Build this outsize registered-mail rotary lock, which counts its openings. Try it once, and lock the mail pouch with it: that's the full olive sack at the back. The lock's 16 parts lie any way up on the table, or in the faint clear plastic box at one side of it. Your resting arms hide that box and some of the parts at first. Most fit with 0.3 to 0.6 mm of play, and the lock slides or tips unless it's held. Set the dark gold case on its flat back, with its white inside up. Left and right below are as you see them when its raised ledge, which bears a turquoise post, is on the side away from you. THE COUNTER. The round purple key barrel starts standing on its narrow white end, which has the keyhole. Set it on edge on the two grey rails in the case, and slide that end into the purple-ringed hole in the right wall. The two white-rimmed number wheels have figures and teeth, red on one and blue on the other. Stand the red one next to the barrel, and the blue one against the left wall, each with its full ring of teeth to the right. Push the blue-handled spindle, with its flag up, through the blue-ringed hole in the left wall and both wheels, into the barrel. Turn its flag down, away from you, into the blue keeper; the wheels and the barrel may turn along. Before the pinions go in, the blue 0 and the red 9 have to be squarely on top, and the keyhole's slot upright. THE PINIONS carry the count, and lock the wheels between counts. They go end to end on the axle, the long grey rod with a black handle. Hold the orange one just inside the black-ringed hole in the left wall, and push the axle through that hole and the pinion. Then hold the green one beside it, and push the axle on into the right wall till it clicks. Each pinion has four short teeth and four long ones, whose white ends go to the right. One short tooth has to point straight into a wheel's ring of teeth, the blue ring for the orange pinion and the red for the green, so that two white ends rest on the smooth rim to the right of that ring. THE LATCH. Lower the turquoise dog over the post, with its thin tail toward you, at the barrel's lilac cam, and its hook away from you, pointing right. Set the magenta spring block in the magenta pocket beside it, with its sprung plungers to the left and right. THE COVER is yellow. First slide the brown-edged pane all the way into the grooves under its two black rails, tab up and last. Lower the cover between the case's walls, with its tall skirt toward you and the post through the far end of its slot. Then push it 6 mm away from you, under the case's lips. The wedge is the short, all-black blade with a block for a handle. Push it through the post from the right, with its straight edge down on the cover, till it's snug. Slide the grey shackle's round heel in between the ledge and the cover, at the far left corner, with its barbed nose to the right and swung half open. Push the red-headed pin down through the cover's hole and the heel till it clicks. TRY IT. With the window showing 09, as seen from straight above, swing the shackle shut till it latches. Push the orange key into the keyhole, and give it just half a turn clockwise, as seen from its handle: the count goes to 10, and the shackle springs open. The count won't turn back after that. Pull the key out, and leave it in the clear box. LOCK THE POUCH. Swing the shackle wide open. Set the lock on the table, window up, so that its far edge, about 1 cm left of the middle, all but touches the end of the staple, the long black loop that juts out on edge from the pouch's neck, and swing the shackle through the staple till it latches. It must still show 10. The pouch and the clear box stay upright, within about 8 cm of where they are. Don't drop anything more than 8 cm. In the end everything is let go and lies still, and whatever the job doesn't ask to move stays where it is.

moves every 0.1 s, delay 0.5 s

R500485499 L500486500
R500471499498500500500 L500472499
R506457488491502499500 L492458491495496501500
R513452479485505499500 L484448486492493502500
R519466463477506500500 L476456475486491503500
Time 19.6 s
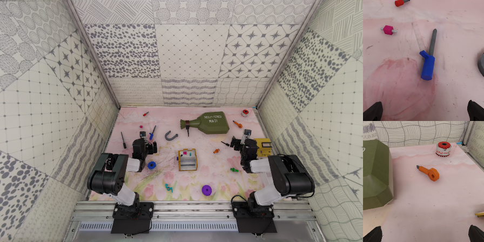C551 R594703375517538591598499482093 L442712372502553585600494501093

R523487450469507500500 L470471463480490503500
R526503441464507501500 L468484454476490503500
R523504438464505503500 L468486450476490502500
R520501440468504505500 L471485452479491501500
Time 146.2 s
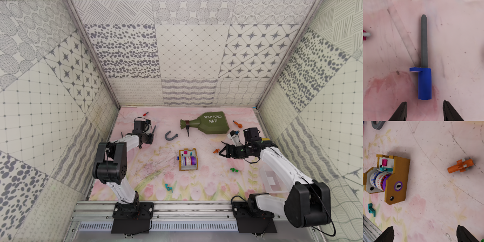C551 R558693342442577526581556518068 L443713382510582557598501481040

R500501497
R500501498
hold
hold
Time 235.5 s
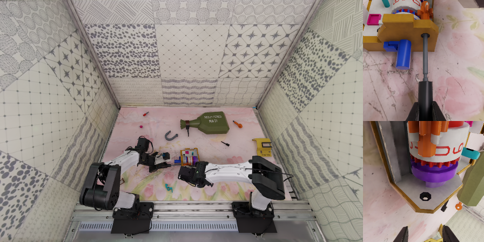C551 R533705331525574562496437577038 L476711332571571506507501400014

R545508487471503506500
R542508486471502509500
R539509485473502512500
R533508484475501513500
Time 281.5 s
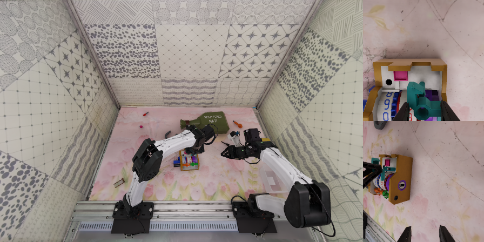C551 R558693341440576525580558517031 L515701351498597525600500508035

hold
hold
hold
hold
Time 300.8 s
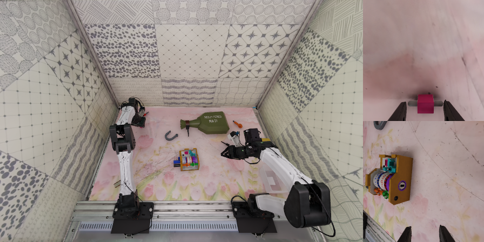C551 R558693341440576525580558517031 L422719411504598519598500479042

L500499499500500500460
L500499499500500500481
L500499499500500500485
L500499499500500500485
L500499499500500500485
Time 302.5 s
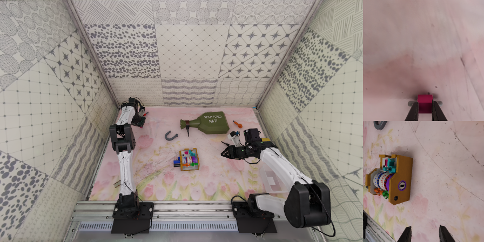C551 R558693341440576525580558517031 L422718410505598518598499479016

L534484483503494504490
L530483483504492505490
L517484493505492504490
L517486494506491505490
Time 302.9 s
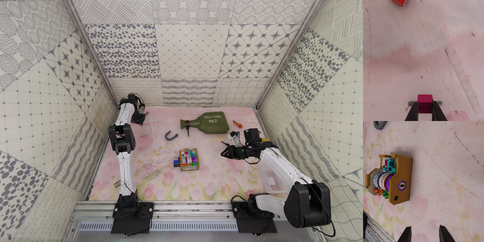C551 R558693341440576525580558517031 L428711405505599515598498478016

L521489491505491505490
L527490483504491505490
L521488491505493504490
L522487491506493504490
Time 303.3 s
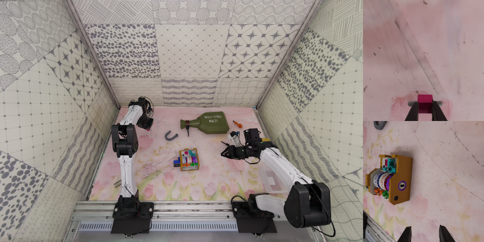C551 R558693341440576525580558517031 L441708397503599513598499479016

L521487490506492505490
L525488484506491505490
L519488490506492504490
L522488490506492504490
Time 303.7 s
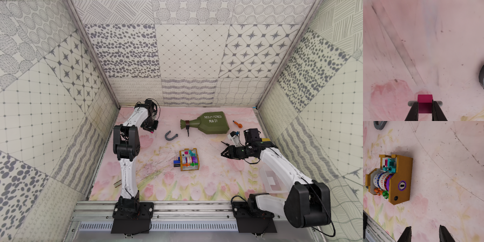C551 R558693341440576525580558517031 L450707390500599513598502483016

L522489489507491504490
L525489484507490505490
L518489489506492504490
L521488490507492503490
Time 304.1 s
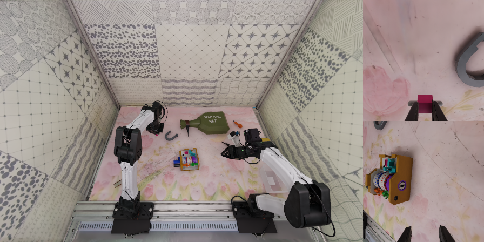C551 R558693341440576525580558517031 L459706384497599514599505486016

L521489489507491504490
L525490483507490504490
L519490488507492504490
L520489487507492503490
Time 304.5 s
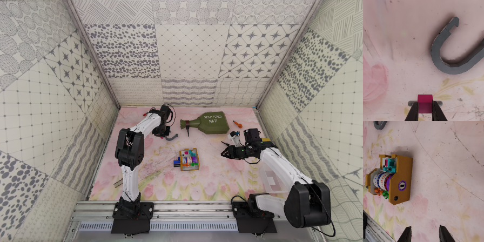C551 R558693341440576525580558517031 L469705378494599516599508489016

L520489487508491503490
L525488484509490503490
L519490488508492503490
L520489488508492502490
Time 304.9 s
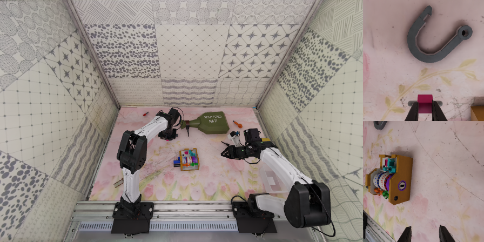C551 R558693341440576525580558517031 L478704372492598519599509492016

L519490486508491503490
L523489483509490503490
L517489487508492503490
L518489487508492502490
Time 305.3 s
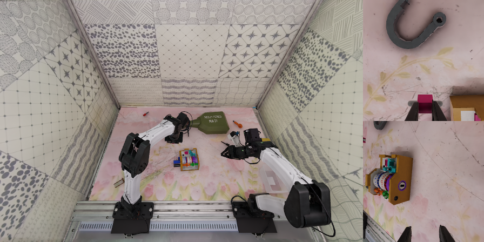C551 R558693341440576525580558517031 L488702366491597523599510496016

L515488491509492502490
L515488492509492502490
L516487493509493501490
L513488497508494501490
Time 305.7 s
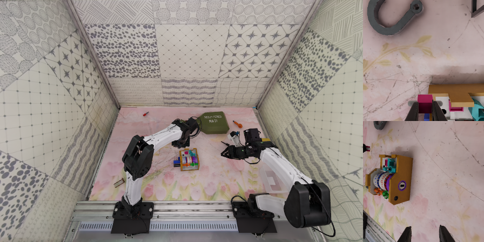C551 R558693341440576525580558517031 L497702359490596526599511499016

L505494503507494502490
L500500507506494502490
L497504508505495503490
L498504508505496503490
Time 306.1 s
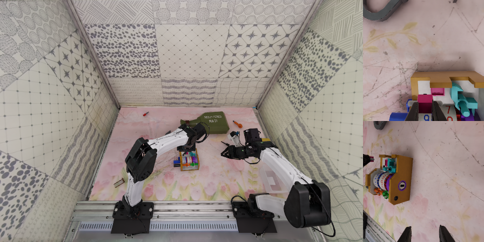C551 R558693341440576525580558517031 L503701354489595530599510503016

L497507507504497503490
L497510507504497504490
L497512506504498504490
L497512507504498504490
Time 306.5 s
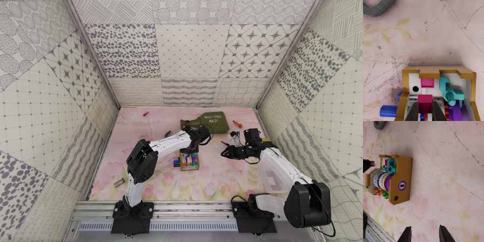C551 R558693341440576525580558517031 L505700353490594532599509506016

L497511507504498504490
L498507507504498504490
L498506507504498504490
L497505507503498504490
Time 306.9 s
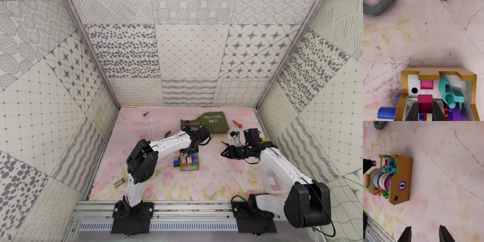C551 R558693341440576525580558517031 L505701353490594532599509507016

L497506506503498504490
L497506506503498504490
L498505505503498504490
L498504503502498503490
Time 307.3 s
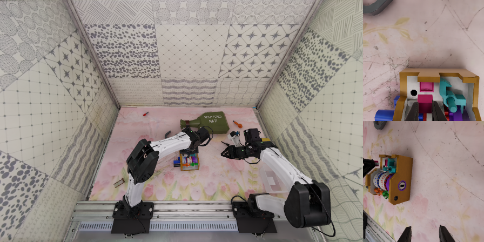C551 R558693341440576525580558517031 L505702353490594533599508507016

L499501502
L501498501
L501498501
L501498501
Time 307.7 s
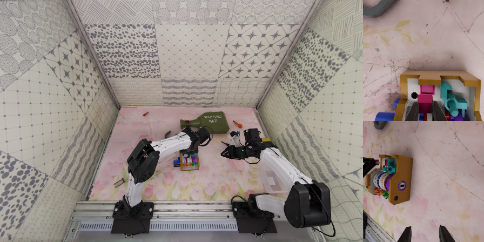C551 R558693341440576525580558517031 L505704354487593534599511508016

L501498500
L501498500
L501498500
hold
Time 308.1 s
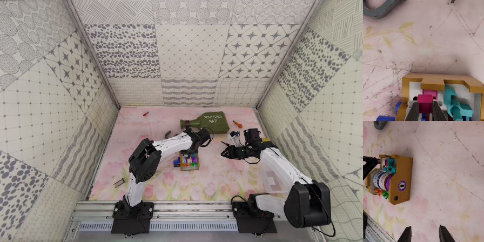C551 R558693341440576525580558517031 L504704354485592535599512509016

hold
hold
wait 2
L500502499
L499504500
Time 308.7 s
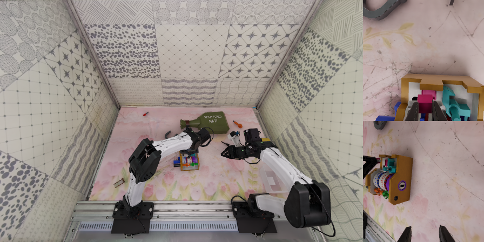C551 R558693341440576525580558517031 L505704355486592535599512509016

L499507500
L499508500
L498511500
L498513499
L497515499498500501490
L497515499496499501490
L498514499497499501490
L499511499
L500508498
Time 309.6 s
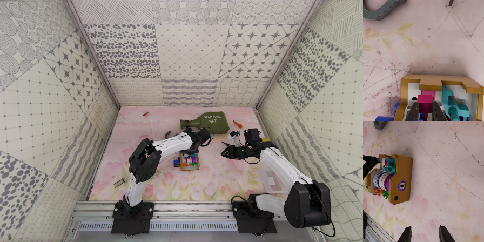C551 R558693341440576525580558517031 L505704355486592536599511509016

L499507499
L500507499
L499508499
L499509499
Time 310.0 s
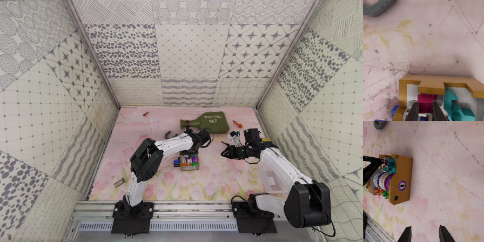C551 R558693341440576525580558517031 L505707354484593534599514509016

L499510499
L499511498
L499512497
L498511497
L497510497
L497510498
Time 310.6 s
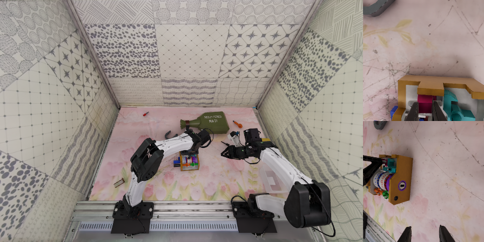C551 R558693341440576525580558517031 L505707355484593535599513509016

L497509498
L498509498
L498508497
L500505498
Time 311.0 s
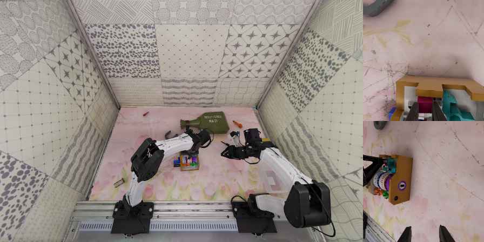C551 R558693341440576525580558517031 L505708355485593535599513510016

L500502499
L500500500
hold
L500499500
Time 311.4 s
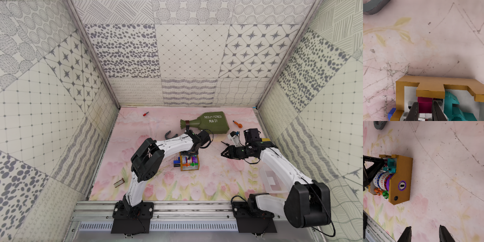C551 R558693341440576525580558517031 L505710354484593534599513509016

L500498500
L500497499
L500497499
L502497498
L503497497
L504497497
L503497498
L504497498
L504497498
L505497498
L505497497
L506497497
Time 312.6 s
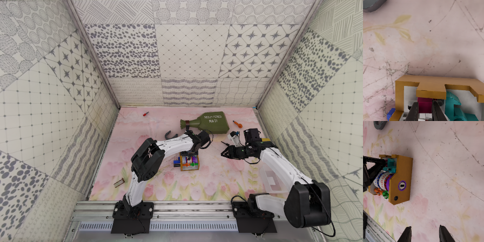C551 R558693341440576525580558517031 L505710354484593534599513510016

L506497497
L505497497
L504496498
L504496498
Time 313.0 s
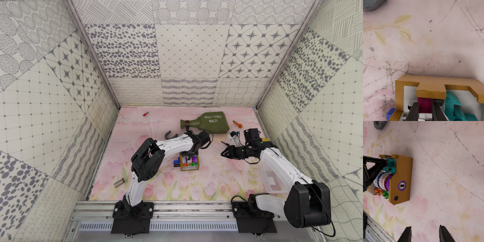C551 R558693341440576525580558517031 L505710354484593534599513511016

L505496498
L504496498
L504497498
L504498498
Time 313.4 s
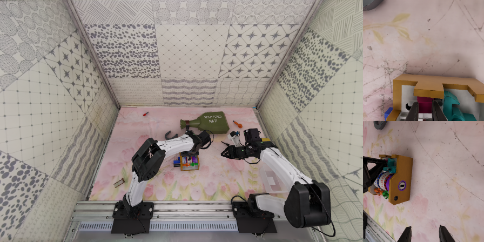C551 R558693341440576525580558517031 L505710354484593533599513511016

L504499498
L504499498
L504500498
L504500498
L504500498
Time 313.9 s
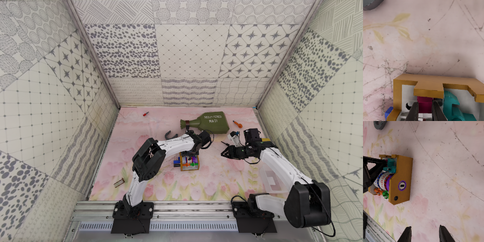C551 R558693341440576525580558517031 L505710354483593533598514511016

L504500498
L503500498
L503500499
L503500499
L503500499
L503500499
L502500499
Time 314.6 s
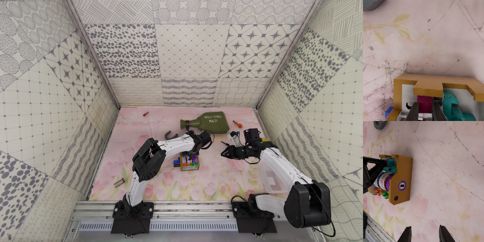C551 R558693341440576525580558517031 L505710354483593534598514511016

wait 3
L500500501
L499500502499500498490
L499500502498500497490
L499501502497500496490
L498501502496500495490
L498501502495500495490
L497501501495501495490
L497501502495501495490
L497501502495501495490
L497500501496501495490
L497499501496501495490
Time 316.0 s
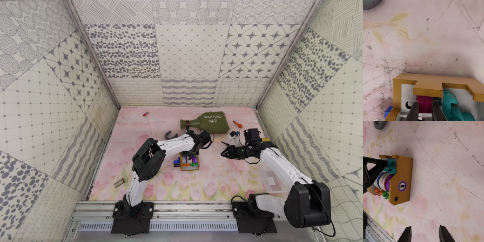C551 R558693341440576525580558517031 L506710354485594532599512511016

L497499501496501495490
L497499502496501495490
L497499502496501495490
L497499502497501496490
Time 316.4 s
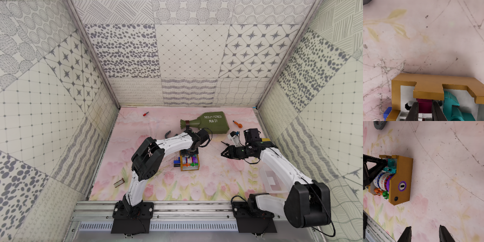C551 R558693341440576525580558517031 L506710354488596527599509510016

L497499501498501497490
L497499501
L497499501
L497499501
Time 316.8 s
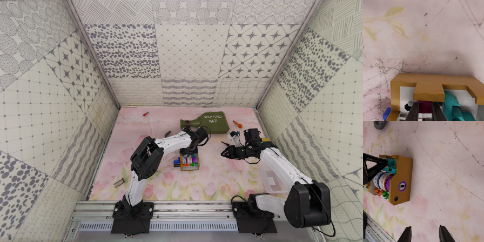C551 R558693341440576525580558517031 L505711354492597524599506510016

L497499501
L497499501
L497499501
L497499501
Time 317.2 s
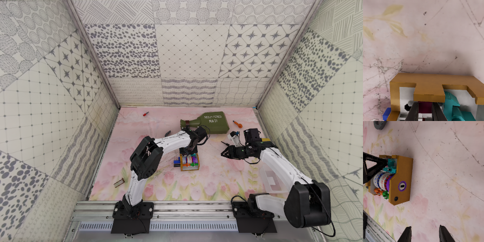C551 R558693341440576525580558517031 L505711354493597523599505509016

L497499501
L497499501
L497499501
L497499501
L497499501
L497499501
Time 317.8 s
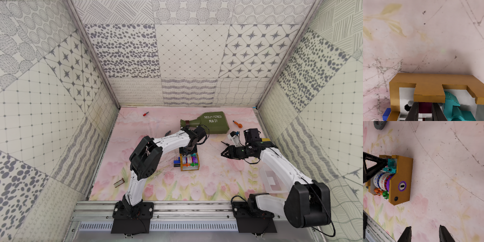C551 R558693341440576525580558517031 L505711354495598521600503509016

L498499501
L498499501
L498499501
L498499501
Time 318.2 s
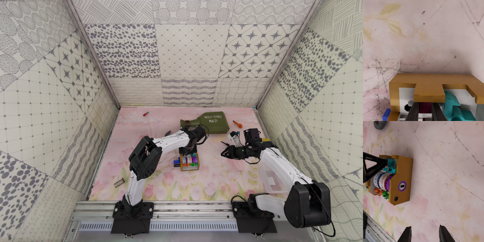C551 R558693341440576525580558517031 L505711354496598522600503508016

L498499502
L499499502
L499499502
L499499501
L499499501
hold
hold
L499498502
L498497502
L499497502
L500497501
L500497501
L500497501
L500497501
L500497501
L500497501
L500497501
L500497501
L500497501
L500498501
L500498501
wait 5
L500499500500500500514
L500499500500500500510
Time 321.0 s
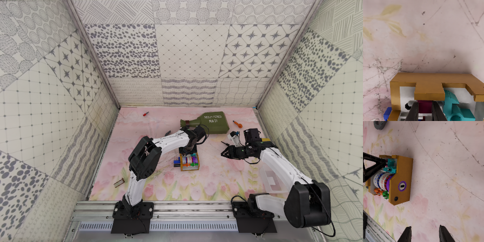C551 R558693341440576525580558517031 L505710354496597522600503508016

L500499500500500500508
hold
hold
hold
hold
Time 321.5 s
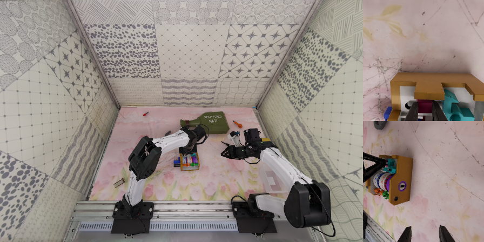C551 R558693341440576525580558517031 L505710354496597522600502508026

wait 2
L499497499
L498493499
L499486499
L500480500
L500477500
L498478499
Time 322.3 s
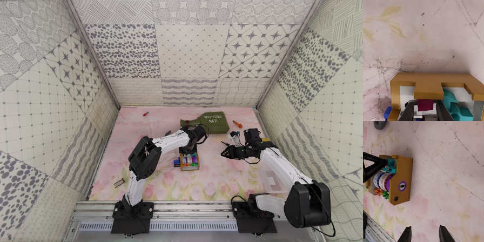C551 R558693341440576525580558517031 L505709354496597522600503508026

L497486498
L497494497
L497500497
L498502498
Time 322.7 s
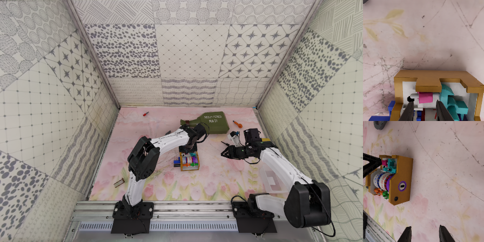C551 R558693341440576525580558517031 L506704355497597523600502508026

L499502499
hold
hold
L500506500
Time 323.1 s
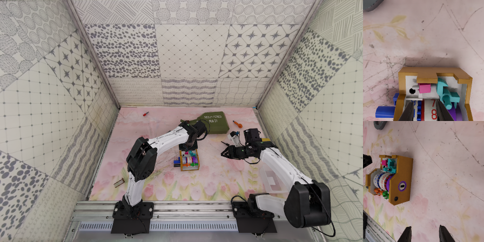C551 R558693341440576525580558517031 L505700354496597522600502508026

L501511500499501499500
L501515500
L502518500498501498500
L503518499498501498500
L503517500498501497500
L502516500498501498500
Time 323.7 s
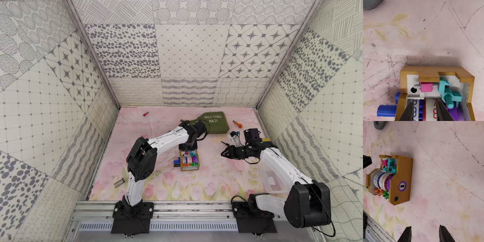C551 R558693341440576525580558517031 L505700354496597522600502508026

L502515500
L502513500
L501515499
L500517499
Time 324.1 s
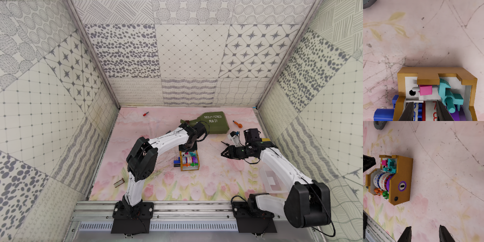C551 R558693341440576525580558517031 L506703354497597522600501507026

L500515499
L500513499
L500513499
L500513499
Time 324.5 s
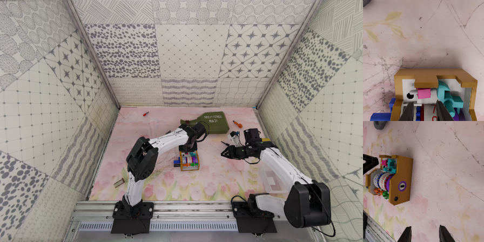C551 R558693341440576525580558517031 L506704354498597522600500506026

L500513498
L500511498
L500509499
L500507499
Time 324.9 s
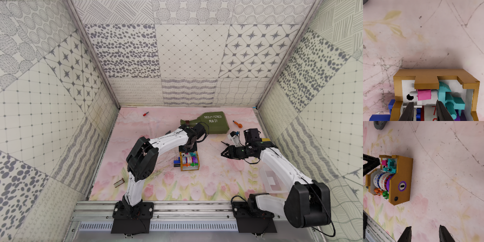C551 R558693341440576525580558517031 L506705354498597522600500506026

L499506500
L499505499
L500502500
hold
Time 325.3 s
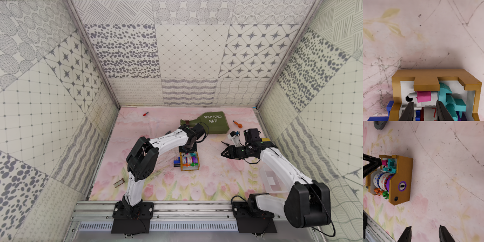C551 R558693341440576525580558517031 L506706354499598521600500506026

hold
hold
hold
hold
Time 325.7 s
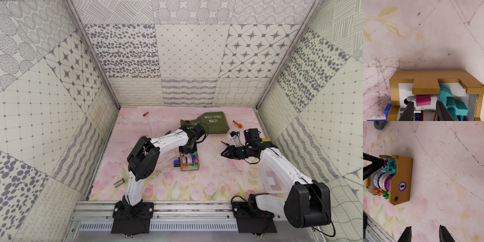C551 R558693341440576525580558517031 L506708354499598520600500506026

L500499500
L499499500
L499500500
L499501500
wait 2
L499502500
L499503500
L499504500
L499504500
L500504501
L500505501
L499506500
L498508498
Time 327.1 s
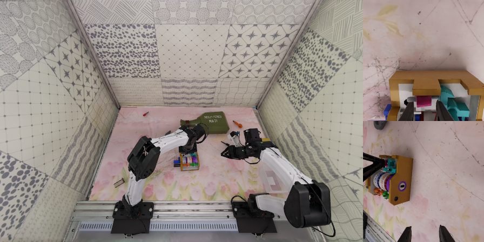C551 R558693341440576525580558517031 L506709354499598520600500506026

L497508497498500501500
L498507497497500502500
L499505498
L499504498
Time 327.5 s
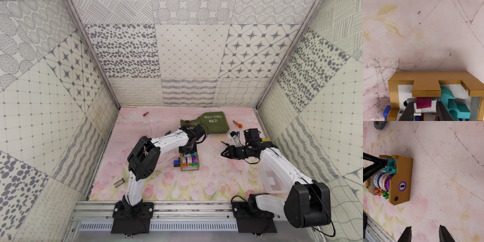C551 R558693341440576525580558517031 L506709354499598520600500506026

hold
hold
hold
hold
